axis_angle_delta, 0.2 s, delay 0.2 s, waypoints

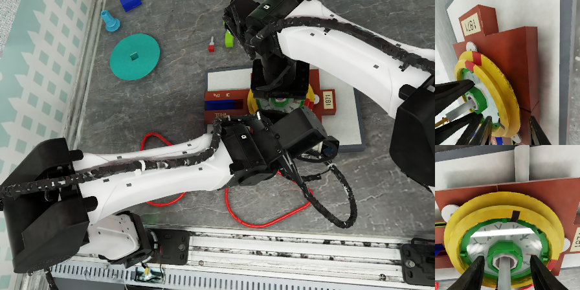R 312 15 88, 2 -2 -100, -6 -100 1, 52. L 247 25 81, 62 -9 -78, -77 14 -62, 36. Camera -1 3 712, 31 21 -93, 7 -98 -20

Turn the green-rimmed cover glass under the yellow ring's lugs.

right position: 0.0 0.0 -0.1; rotation: -0.25 0.20 -0.95 0.5; gripper: 1.2
left rotation: 0.58 0.06 0.82 0.4; gripper: 0.0
